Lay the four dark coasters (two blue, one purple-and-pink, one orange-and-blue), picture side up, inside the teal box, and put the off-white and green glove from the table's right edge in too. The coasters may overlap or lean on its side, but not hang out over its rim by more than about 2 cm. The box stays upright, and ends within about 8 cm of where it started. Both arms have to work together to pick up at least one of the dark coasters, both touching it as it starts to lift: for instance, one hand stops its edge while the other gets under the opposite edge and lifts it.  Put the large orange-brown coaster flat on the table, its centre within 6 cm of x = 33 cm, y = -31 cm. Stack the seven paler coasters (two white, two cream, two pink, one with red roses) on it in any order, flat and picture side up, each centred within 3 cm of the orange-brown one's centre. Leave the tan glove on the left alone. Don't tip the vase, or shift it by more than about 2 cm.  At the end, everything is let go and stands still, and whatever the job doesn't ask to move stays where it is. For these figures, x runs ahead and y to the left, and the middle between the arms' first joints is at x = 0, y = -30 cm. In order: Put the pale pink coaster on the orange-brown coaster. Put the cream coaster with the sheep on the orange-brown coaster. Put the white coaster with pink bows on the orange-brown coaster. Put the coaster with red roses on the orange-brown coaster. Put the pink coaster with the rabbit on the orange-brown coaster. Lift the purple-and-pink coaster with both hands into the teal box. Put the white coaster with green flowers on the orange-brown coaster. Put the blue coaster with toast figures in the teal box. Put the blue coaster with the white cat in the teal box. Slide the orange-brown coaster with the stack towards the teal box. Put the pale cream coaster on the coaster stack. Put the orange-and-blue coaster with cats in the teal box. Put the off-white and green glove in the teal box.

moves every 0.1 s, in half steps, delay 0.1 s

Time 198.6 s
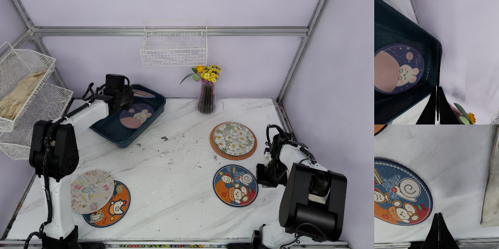C550 R571695343495600500598505482000 L435665438506557582522419555003

L491604501496492501499
L491580501498492501499
L491558501500492500499
L493532505501492502514
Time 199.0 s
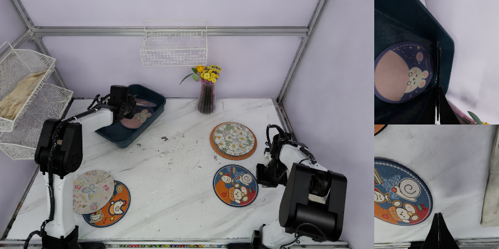C550 R571695343495600500598505482000 L435677437506559581522420556003

L493518507501494502513
L487542485489494505512
L478568462475494510500
L473586448468494513505
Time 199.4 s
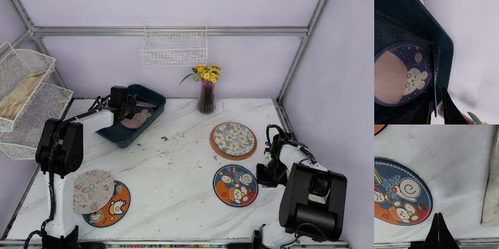C550 R571695343495600500598505482000 L435677438506558581522420555016

L470598440461494515500
L472592442463494516505
L471588447463494516500
L474584459467494516500
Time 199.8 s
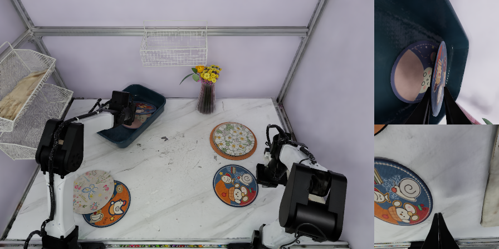C550 R571695343495600500598505482000 L433685432503568573525428565023

L479584470471494515500
L476572466478496513500
L473554458482496510500
L468544437481496511500
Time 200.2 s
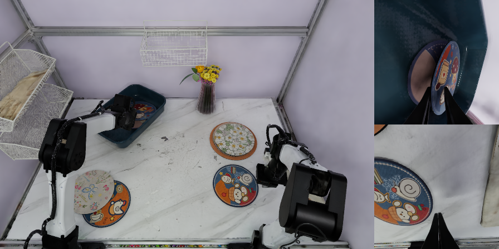C550 R571695343495600500598505482000 L432694428500574567527435571023

L463538423476494512500
L470512440482494510500
L477488460489494508500
L480478475493496507500
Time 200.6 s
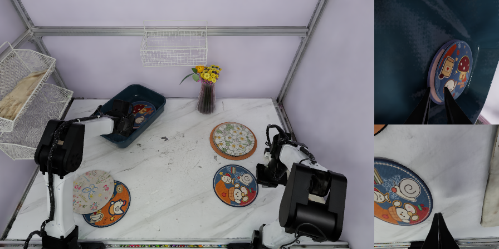C550 R571695343495600500598505482000 L429697422499578563528440575023

L483470483495496506500
L484464487496496505500
L486464490498494504500
L485466493499494506500
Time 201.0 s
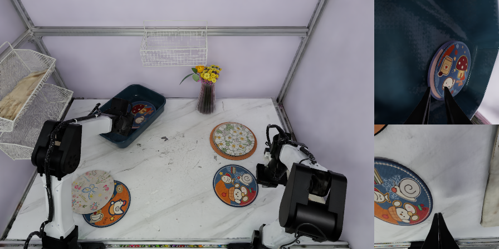C550 R571695343495600500598505482000 L429694421499578562528440575023

L487466495501496504500
L487468495501496504500
L487466495501494504500
L488466496501494504500
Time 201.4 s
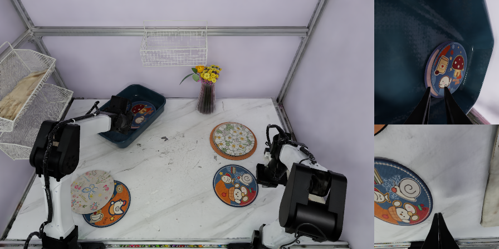C550 R571695343495600500598505482000 L429691422499577563528439574023

L488470496501494504500
L488476494498494504500
L487482492498494504500
L486484490498494504500
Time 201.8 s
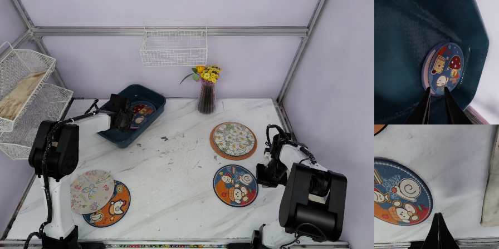C550 R571695343495600500598505482000 L429689422499577564528439574023

L488486489498494504500
L488486489498494504500
L487486492498496504500
L491492494
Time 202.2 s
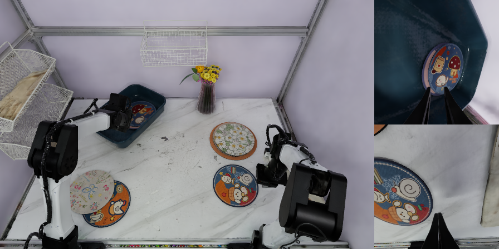C550 R571695343495600500598505482000 L428687421498577564528439574023

L493500497
hold
hold
hold
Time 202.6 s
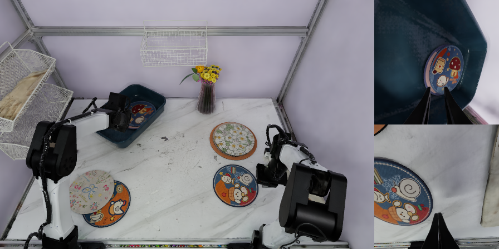C550 R571695343495600500598505482000 L427687421496578563528440575023

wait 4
R500514500 L522486487498508504500
R501530502 L541472471496518508500
R501528502 L563462454494526512500
R500524497 L579456445493534515500
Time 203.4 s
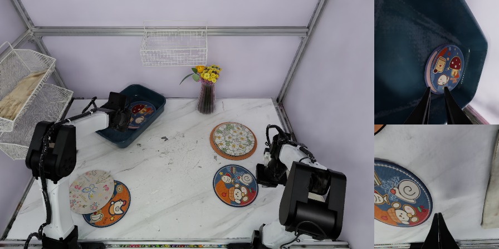C550 R571697343495600499598505482000 L430685419497579562532442575023

R499512498 L580464444491534516500
R499508498 L575480440488534518495
R499508496 L570490436488534521495
R498508494 L569492438489532520500
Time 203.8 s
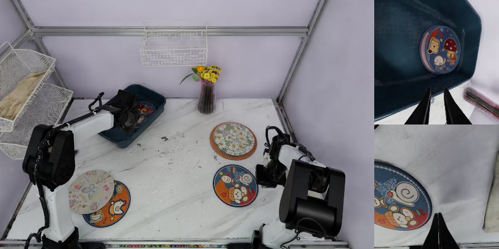C550 R571698343495600500598505482000 L442679411502580560547447570018

R499506496 L572490435489534520495
R499504498 L572492435491534518495
L567494439491532518500
L569496438491532518500
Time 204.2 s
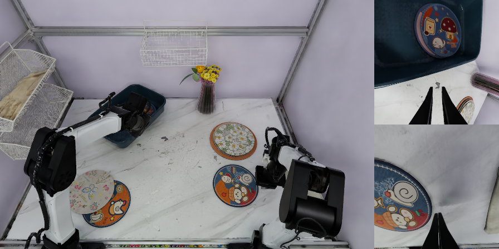C550 R571698343495600500598505482000 L454678402506583556561453564014

L570496436491532518500
L567496439491532518500
L569500438491532518494
L567504436491532518494
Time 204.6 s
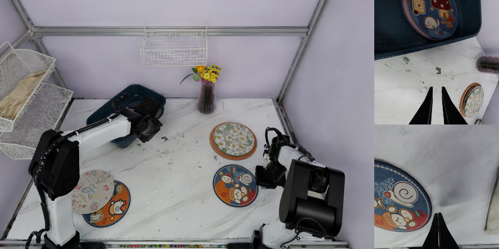C550 R571698343495600500598505482000 L465676394508585552573460555010

L564510438489532520500
L565518435488532521495
L565526435486532522495
L561538438487532524500
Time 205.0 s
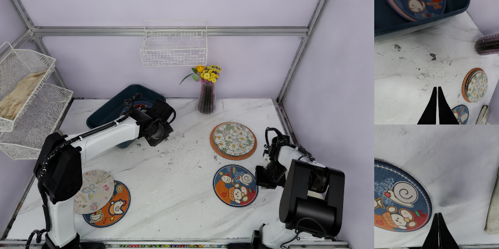C550 R571698343495600500598505482000 L477673386512586549582464543000

L561552433484532526500
L561554433485532527500
L560550436484532526500
L559550434486532525500
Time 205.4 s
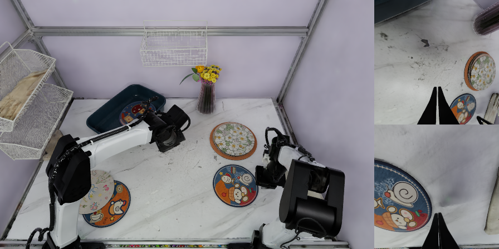C550 R571698343495600500598505482000 L488675378512589544591472531000

L558554433487532526500
L556556434487532526500
L558562433485534527500
L556564434485534527500
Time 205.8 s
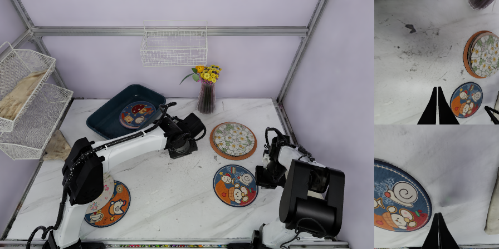C550 R571698343495600500598505482000 L499678370512591539596479518000

L550564436485532527500
L550570431485534527500
L547574431485534527500
L542574434484532526500
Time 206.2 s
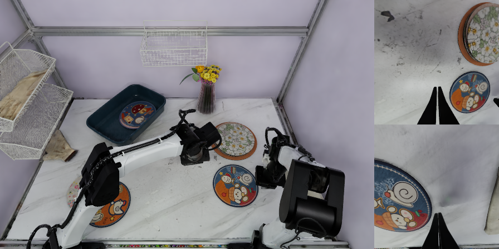C550 R571698343495600500598505482000 L509683363511593535599487504000

L527564447486524522500
L518564453486522522500
L512562458487520519500
L515562458488520518500
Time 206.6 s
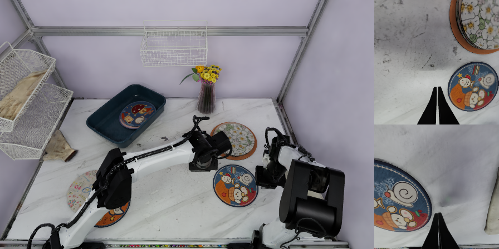C550 R571698343495600500598505482000 L515687359509594532600492495000

L511564456488518518500
L510560459487518516500
L508554463489516515500
L508552465488514514500
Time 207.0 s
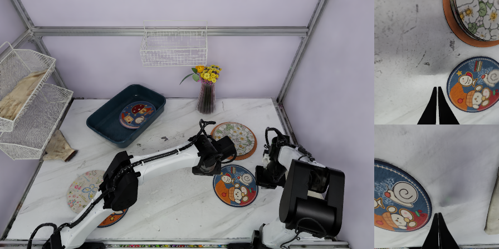C550 R571698343495600500598505482000 L518691356508595530599495489000

L506552467489514515500
L506554464489514515500
L504554463489512515500
L498550465489510512500
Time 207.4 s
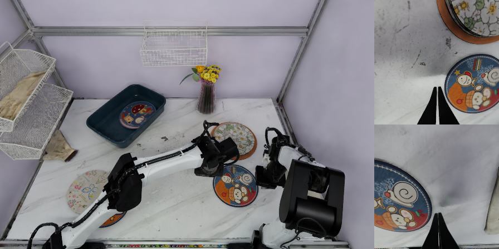C550 R571698343495600500598505482000 L520693355507595529599497486000

L495544469489508512500
L493542473491508511500
L493542473491508511500
L493542473491506511500
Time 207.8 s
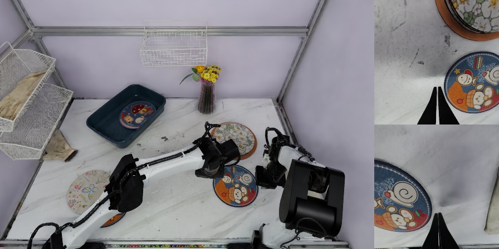C550 R571698343495600500598505482000 L520693355507596529599497485000

L493540476491506511500
L492532481492504510500
L492518489496502505500
L496502498
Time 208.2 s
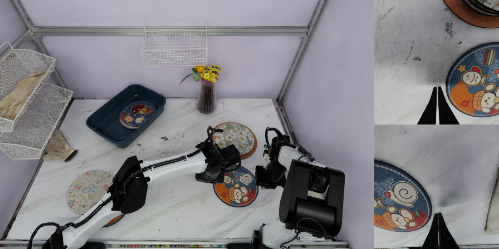C550 R571698343495600500598505482000 L519699351503597524598502482000

L498494501
L505486504
L506486505
L505486504
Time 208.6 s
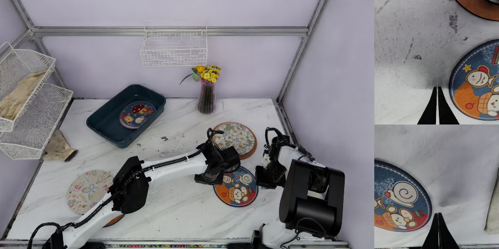C550 R571698343495600500598505482000 L518700351502597524598502482000

L505486504
L502486503
L501486502
L501488502
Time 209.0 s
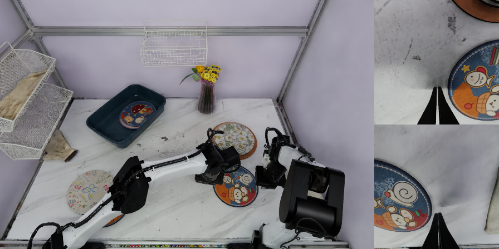C550 R571698343495600500598505482000 L519700351503597524598502482000

L501488502
L501492502
L498496501
hold
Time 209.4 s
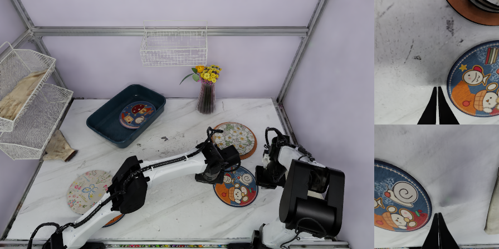C550 R571698343495600500598505482000 L519698351504597525598501482000

hold
hold
R499506498 L498506501
R498512497 L496514501
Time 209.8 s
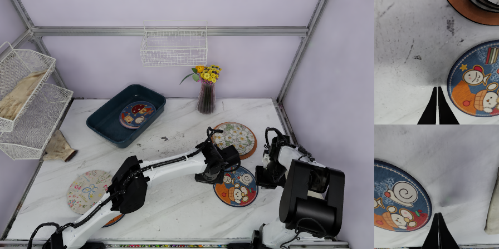C550 R571699343495600500598505482000 L519698351503597525598501482000

R499518498 L496518501
R501518504 L498518501
R502516510 L503514505
R502518510 L505510504
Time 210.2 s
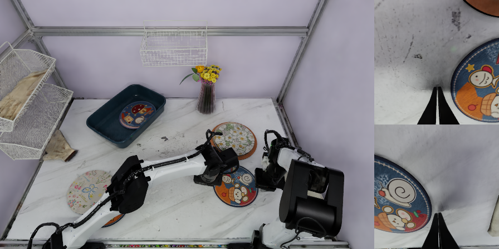C550 R571701341495600499598505482000 L517702351502597524598502482000

R501518509 L505510504
R501518509 L502514503
R501512509 L502512503
R501508509 L500514503
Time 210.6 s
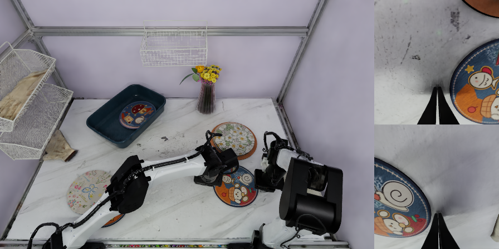C550 R571703341495600499598505482000 L518702351504597525598501482000

R501506509 L504514502
R501506509 L506514501
R501506509 L510514500
R501506509 L517512500
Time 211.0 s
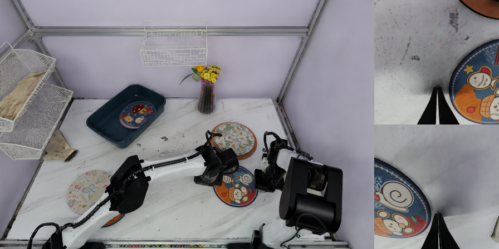C550 R571703341495600499598505482000 L519701351505597525598500482000

R501506509 L514518500
R501506509 L504532495497500507500
R501506509 L494544492495500511500
R501506509 L493546493495500511500
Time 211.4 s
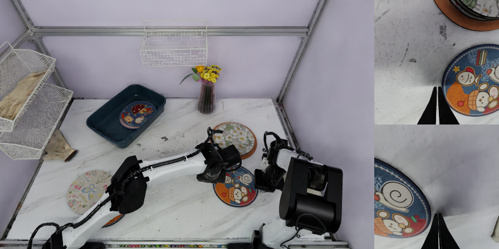C550 R571703341495600499598505482000 L521698352508596527598497482000

R501506509 L494544495495500511500
R501506509 L497540495497500509500
R502506506 L497536495497500507500
R501506504 L497522495
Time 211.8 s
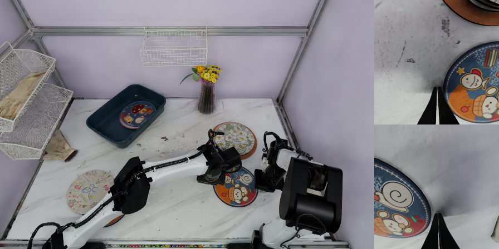C550 R571703341495600499598505482000 L521702352505597525598500482000

R501506504 L496512498
R501506504 L496512498
R501506504 L496512498
R501506504 L496512498
R501506504 L496512498
R501506504 L495512496
R501506504 L493512497
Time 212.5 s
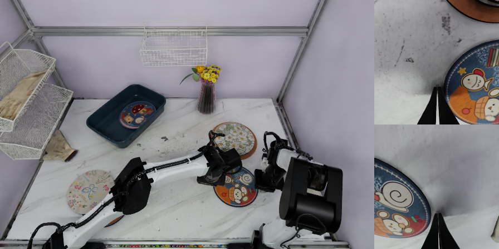C550 R571703341495600499598505482000 L521702351504596526598500482000

R501506504 L495512496
R501506504 L495512496
R501506504 L495512496
R500510503502500499514 L495512496
R497516500502500499507 L495512496
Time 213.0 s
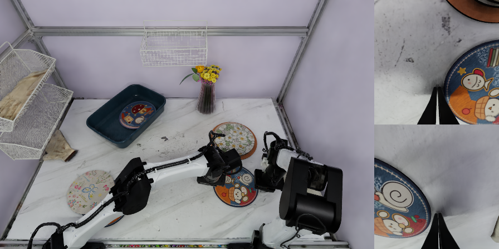C550 R571703341494600499598505482002 L521702351504596526598501482000

R493516500502500499511 L495512496
R493516500502502499505 L493512497
R490516500500502500513 L493512497
R490516500500502500508 L495512496
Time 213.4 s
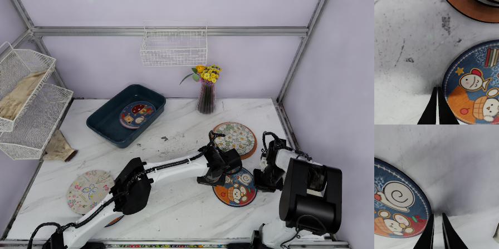C550 R569702342494600500598506482016 L521702351504596526598501482000

R492516499500500500505 L495512496
R493516497 L495512496
R493516497 L495512496
R492516496 L495512496
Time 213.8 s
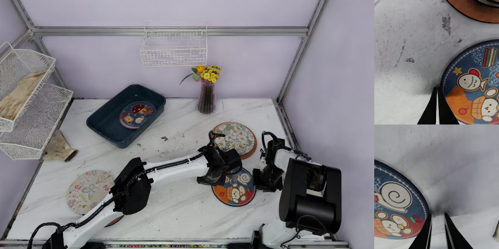C550 R570703342496600500598504482020 L521702352504596527598501482000

R492516496 L495512496
R492516496 L495512496
R492516496 L495510496
R492516496 L495512496
R492516496 L495512496
R492516496 L495510496
R492516496 L495512496
R492516496 L495512496
R492516496 L495512496
R484512499500500507500 L519500492495502493500
R478508500502498513500 L542488487495504486500
R478508500502498513500 L545486488496504483500
R478508500501498512500 L545484491497504482500
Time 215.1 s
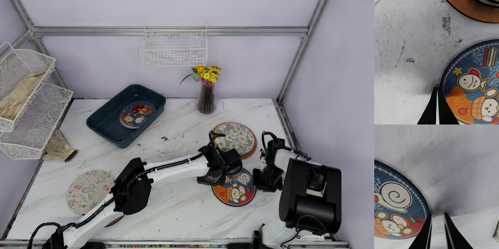C550 R570703342496600500598504482020 L521702352503596526598502482000

R478508500501500512500 L549478490497504478500
R478508500501500512500 L555474491496504473500
R478508500501498512500 L565460491495506462500
R478508500501498512500 L573446493494506453500
R478508500501498512500 L574432490490508441500
